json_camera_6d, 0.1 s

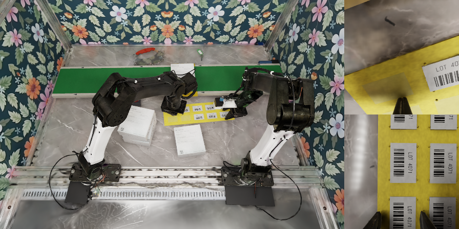R 253 -5 934, -41 48 78, -10 -87 48, 41. L 7 -5 942, 0 44 90, 96 25 -12, 0. Camera 838, -1 -48 -88
{"right": {"position": [0.253, -0.005, 0.934], "rotation": [-0.906, -0.121, -0.405, -0.099, -0.871, 0.481], "gripper": 0.041}, "left": {"position": [0.007, -0.005, 0.942], "rotation": [0.276, -0.860, 0.428, 0.961, 0.248, -0.120], "gripper": 0.000}}

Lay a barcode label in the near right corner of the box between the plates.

{"right": {"position": [0.252, -0.004, 0.941], "rotation": [-0.906, -0.132, -0.401, -0.092, -0.866, 0.492], "gripper": 0.041}, "left": {"position": [0.007, -0.005, 0.942], "rotation": [0.276, -0.860, 0.428, 0.961, 0.249, -0.120], "gripper": 0.000}}
